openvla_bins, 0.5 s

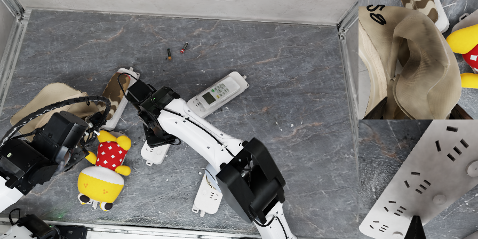R -40 56 829, 0 35 94, 97 -23 9, 0. L -284 45 718, -20 -19 96, 54 80 27, 70. Camera 841, 0 -34 -94

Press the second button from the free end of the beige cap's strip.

135 88 107 146 118 146 0 128 128 128 128 128 128 172
